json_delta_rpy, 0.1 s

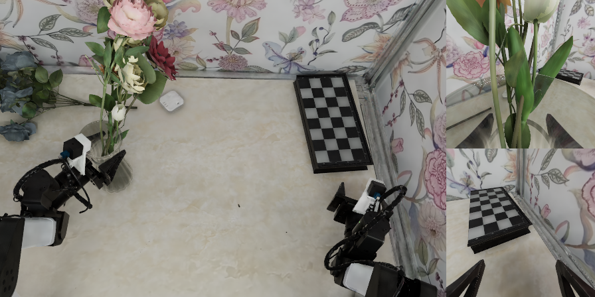R 340 -437 82, 88 -35 -32, -36 -93 2, 95. L 423 181 162, 75 -66 3, -66 -75 1, 69. Camera 1 -12 989, 45 -8 -89, -2 -100 8

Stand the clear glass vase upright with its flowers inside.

{"left": {"position": {"x": 0.3, "y": 0.3, "z": 3.3}, "rotation": {"roll": 0.1, "pitch": 0.1, "yaw": 0.5}, "grip": 0.29}}
